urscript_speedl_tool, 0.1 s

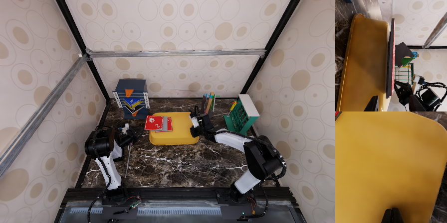R 163 795 510, -30 74 61, 89 0 45, 0. L -180 790 490, 75 7 66, 5 -100 4, 37. Camera 879, -1 77 64, 100 1 0

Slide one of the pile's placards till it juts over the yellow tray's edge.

speedl(in_tool([0.000, 0.000, 0.000, 0.00, 0.00, 0.00]), a=5) # right
rq_move(255) # right
speedl(in_tool([0.000, 0.000, 0.000, 0.00, 0.00, 0.00]), a=5) # left
rq_move(154) # left
